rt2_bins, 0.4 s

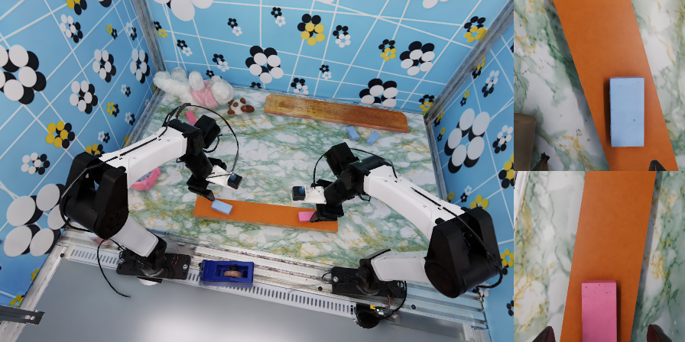R 174 -140 96, -4 42 -91, 99 12 1, 62. L 213 150 107, -9 -31 -95, -94 33 -2, 61. Camera -193 13 851, 54 2 -84, 8 -100 2

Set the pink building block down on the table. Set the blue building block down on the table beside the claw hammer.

0 128 128 128 128 128 128 82 118 124 119 123 133 129 83
